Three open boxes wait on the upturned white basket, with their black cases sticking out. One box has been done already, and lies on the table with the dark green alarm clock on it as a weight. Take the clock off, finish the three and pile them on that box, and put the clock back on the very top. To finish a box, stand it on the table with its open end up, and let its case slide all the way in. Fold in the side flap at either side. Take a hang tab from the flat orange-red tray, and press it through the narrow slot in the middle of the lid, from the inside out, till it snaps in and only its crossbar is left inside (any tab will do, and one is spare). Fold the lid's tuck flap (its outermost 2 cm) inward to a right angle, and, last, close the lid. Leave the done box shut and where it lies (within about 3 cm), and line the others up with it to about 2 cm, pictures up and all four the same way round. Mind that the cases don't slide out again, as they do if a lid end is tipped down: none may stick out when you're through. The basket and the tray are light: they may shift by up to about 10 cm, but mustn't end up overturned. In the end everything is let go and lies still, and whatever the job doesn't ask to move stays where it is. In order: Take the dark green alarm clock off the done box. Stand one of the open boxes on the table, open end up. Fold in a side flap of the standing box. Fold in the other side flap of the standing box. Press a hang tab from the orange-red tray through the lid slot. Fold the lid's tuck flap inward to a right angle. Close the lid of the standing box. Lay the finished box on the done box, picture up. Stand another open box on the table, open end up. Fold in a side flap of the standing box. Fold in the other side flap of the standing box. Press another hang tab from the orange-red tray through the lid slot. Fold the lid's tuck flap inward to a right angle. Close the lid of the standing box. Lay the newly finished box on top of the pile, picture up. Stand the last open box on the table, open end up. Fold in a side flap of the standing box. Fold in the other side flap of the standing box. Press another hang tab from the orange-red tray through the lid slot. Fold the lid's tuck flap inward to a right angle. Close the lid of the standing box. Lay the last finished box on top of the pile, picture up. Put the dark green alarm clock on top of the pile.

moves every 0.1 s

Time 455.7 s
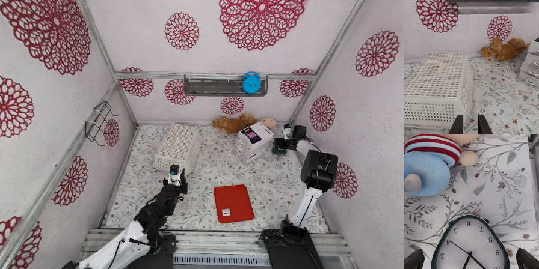C550 R630716421499578562600501499091 L478670348520521596598499479016

R500500503
R500500502
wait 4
R500497501500502500500
R500496501500503500500
R500503501500503500500
R500510501500503500500
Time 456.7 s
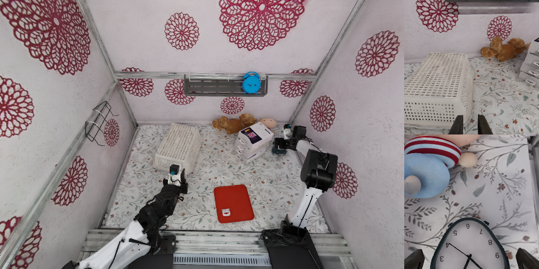C550 R630716421500578563600501499091 L478670348520521596598499479016

R500515500
R500519498
R500519498
R500512499
R501508500
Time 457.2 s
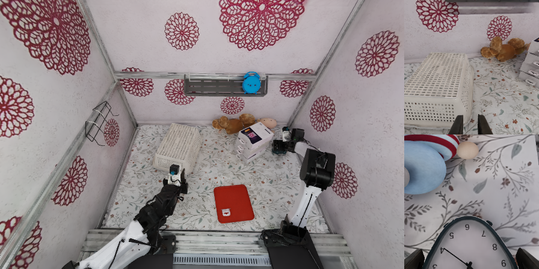C550 R630722421500578563600501499091 L478670348520521596598499479016

R501508500
R500510499
R500513498
R500513497
R500509498
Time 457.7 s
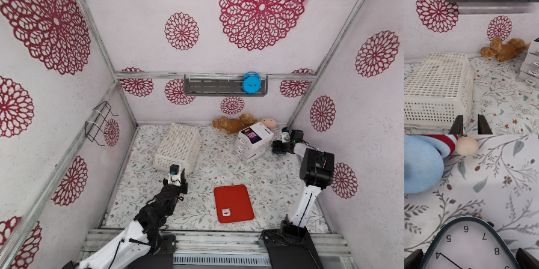C550 R630725422500578563600501499091 L478670348520521596598499479016

R500505498
R500503498499503500495
R500503498499503500495
R500504498499503500490
R500504497499502500490
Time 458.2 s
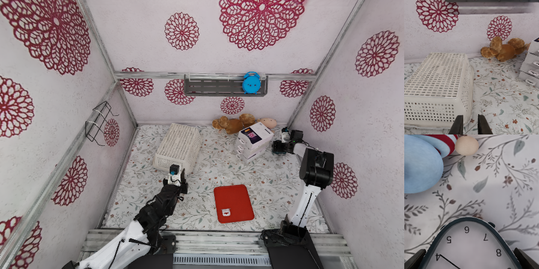C550 R630725422500577563600501499083 L478670348520521596598499479016

R500503498499502500490
R500503497499501500490
R500503497498501500495
R500503497498501500495
R500503497498501500495
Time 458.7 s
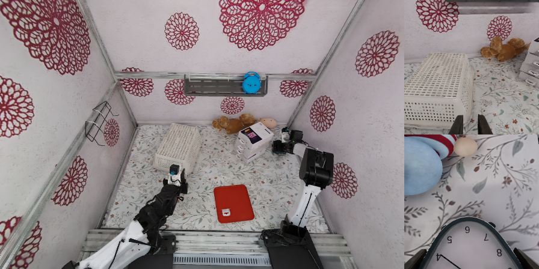C550 R630725422501577564600502497083 L478670348520521596598499479015

R500503497498500500505
R500503497
R500503497
R500503497
R500503497
R500503497
R500503497
R500503497
R499503497
R499503497
R500503497
R500503497
R499484495500500500500
R499465493
R498447492501500500500
R499429496505500500500
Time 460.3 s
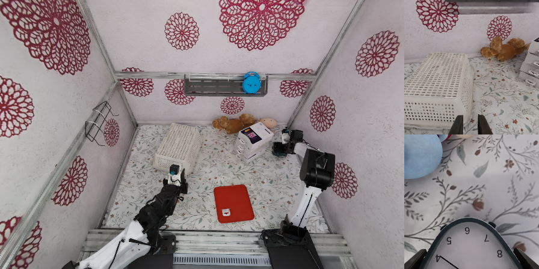C550 R629724416500583556600503496083 L478670348520521596598499479015

R500411505511500499500
R503415516516499497500
R505426522518499497500
R504425520518499497500
R503418516517499498500
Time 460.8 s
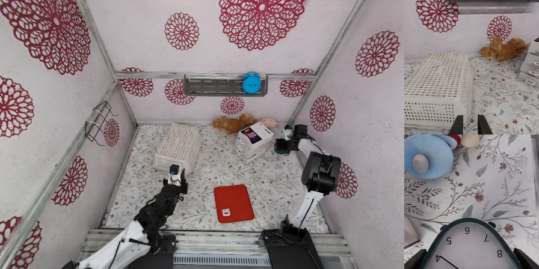C550 R628713413499585553600503496083 L478670348520521596598499479015

R503420518517499497500
R504424521519499497500
R503418519520499497500
R503412515519499498500
R502418516519499498500
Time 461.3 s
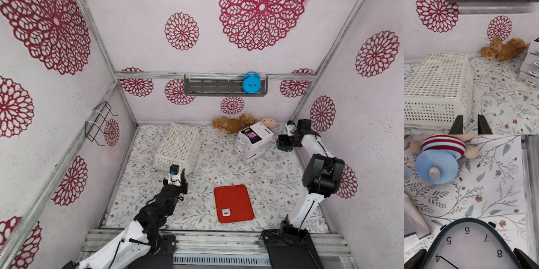C550 R628701413499584554600503496083 L478670348520521596598499479015

R502425518520499497500
R501420515520499498500
R501412512518499498500
R501415514519499498500
R501426515520499498500
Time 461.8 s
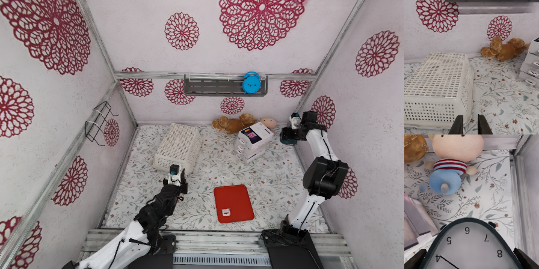C550 R628687414501582557600502496083 L478670348520521596598499479015

R500427510518499498500
R498418507517499499500
R499419511518499499500
R498412511519499498500
R482431509516497499500
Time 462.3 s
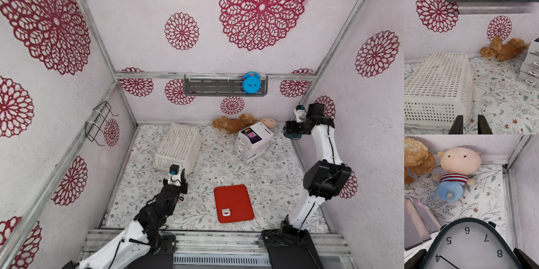C550 R627671413502579561600501496083 L478670348520521596598499479015

R468441510514496500500
R461453512513496500500
R453459513512495501500
R455457515514496500500
R458457516515498500500
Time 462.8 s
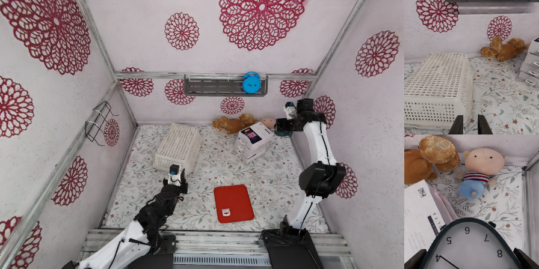C550 R611668413496582558600502504083 L478670348520521596598499479015

R472458516516500500500
R472457517516500501500
R469457518516500501500
R461457519516499502500
R468460520516499502500
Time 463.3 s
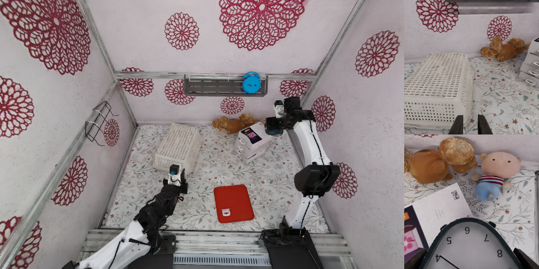C550 R597666414495581558600500509083 L478670348520521596598499479015

R466466520514499503500
R466469520514500503500
R461469520514499503500
R466480519512499503500
R475488518511500503500
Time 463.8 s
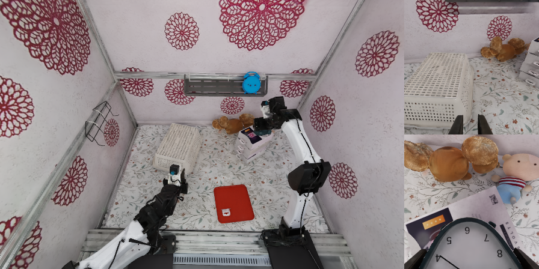C550 R582669414493583555599500514083 L478670348520521596598499479015

R487493519511502503500
R494495519512503503500
R497491521514503504500
R498483523516502504500
R498483520514502504500
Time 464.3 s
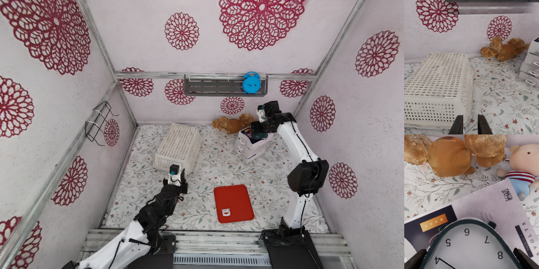C550 R581675414493584554599500513083 L478670348520521596598499479015

R498486520513502504500
R498489519512501503500
R499492517511501503500
R499495516510501503500
R499498516509501503500
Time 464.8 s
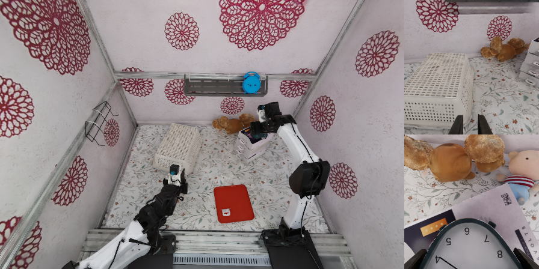C550 R581675415493581558599500513083 L478670348520521596598499479015

R498499516508501502500
R498499515507501502500
R499499515506501502500
R499499513506501502500
R500499513505501502500
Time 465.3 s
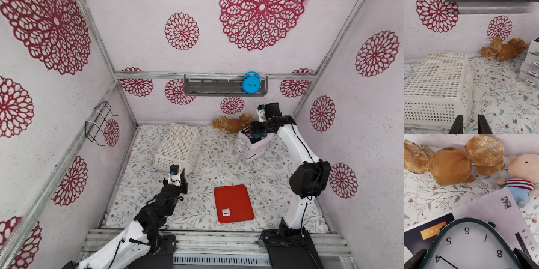C550 R581675416492580560599500513083 L478670348520521596598499479015

R500499512505501502500
R499499510504501502500
R499499510504501502500
R499499509503501501500
R499499506
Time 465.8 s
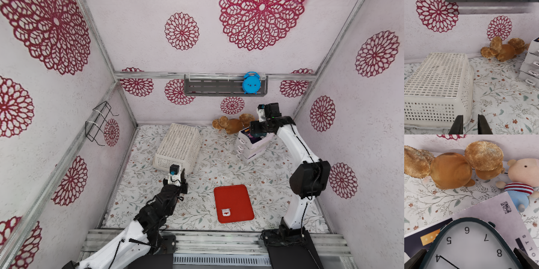C550 R580675418492578562599500512083 L478670348520521596598499479015

R499499506
R500499505
R500500503
R500500502
R499500502
hold
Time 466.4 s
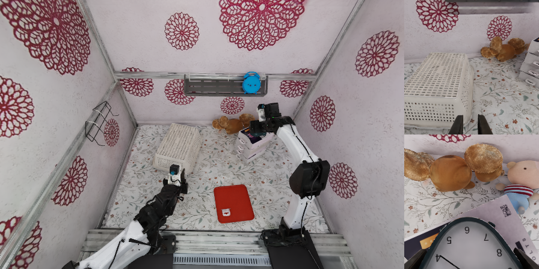C550 R580675419492577563599501512083 L478670348520521596598499479015

hold
hold
hold
hold
R500500500500500500514
R500500500500500500509
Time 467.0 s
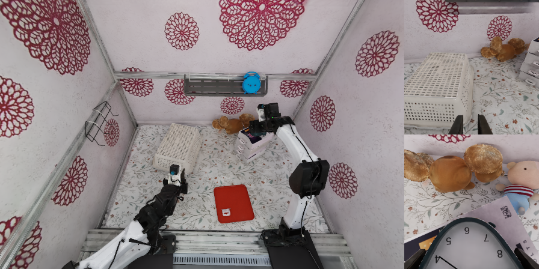C550 R580677420492578562599501511088 L478670348520521596598499479015

R500498499500500500507
R500488497
R500482498504500501500
R501482498505500501500
R501472496505499501500
R500462495504499501500
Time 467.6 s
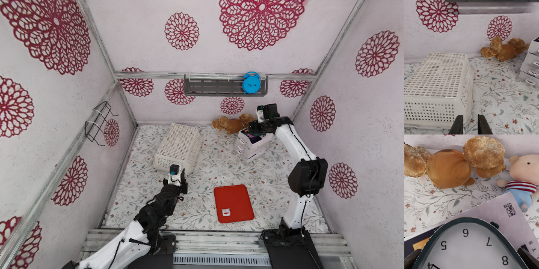C550 R580677419493579561599501511091 L478670348520521596598499479015

R499456494503499501500
R499454495503499501500
R500463490
R500473485
R501483476496499500500
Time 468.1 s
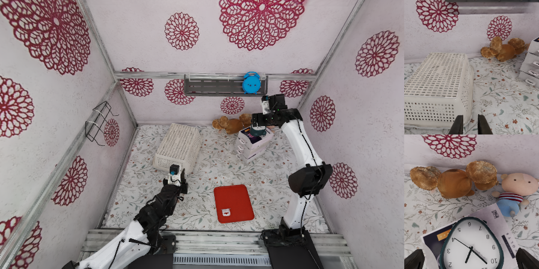C550 R580659417492575566599501511091 L478670348520521596598499479015

R503486468496499500500
R504489464496499500500
R503486464
R502486470
R501493481
